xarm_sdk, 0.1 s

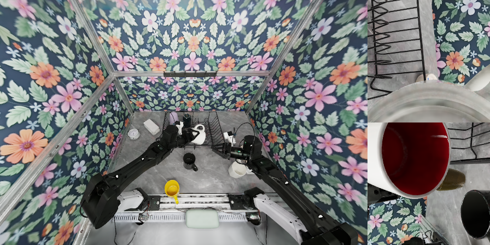R 231 -107 227, 36 89 -30, 9 -35 -93, 36. L 308 2 239, 49 -80 -35, -8 -44 89, 86. Camera -48 64 801, 63 0 -77, -1 -100 0
right.set_servo_cartesian([230.6, -107.1, 227.2, -107.5, -11.7, -18.4])
right.set_gripper_position(323)
left.set_servo_cartesian([307.7, 2.0, 239.0, 111.3, -16.2, 25.1])
left.set_gripper_position(766)

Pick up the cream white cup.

right.set_servo_cartesian([210.1, -126.6, 190.4, -125.0, -11.9, -15.7])
right.set_gripper_position(324)
left.set_servo_cartesian([333.7, 10.3, 222.2, 125.7, -21.6, 22.1])
left.set_gripper_position(403)
